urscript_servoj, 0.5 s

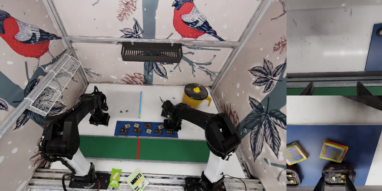R joints 29 109 72 -54 1 29, 294 -145 30, -1 -1 -100, -1 -100 1, 27. L joints -1 98 69 -62 1 1, 294 300 75, -3 0 -100, -4 -100 0, 63. Camera -82 29 809, 66 2 -75, 4 -100 1
servoj([0.5048, 1.8951, 1.2520, -0.9362, 0.0175, 0.5054]) # right
rq_move(180) # right
servoj([-0.0097, 1.7062, 1.2040, -1.0853, 0.0126, 0.0211]) # left
rq_move(81) # left

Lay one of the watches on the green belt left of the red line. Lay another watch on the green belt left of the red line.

servoj([0.4970, 1.8599, 1.2756, -0.9892, 0.0182, 0.4966]) # right
rq_move(77) # right
servoj([-0.2509, 1.7135, 1.2206, -1.0828, 0.0217, -0.2695]) # left
rq_move(79) # left
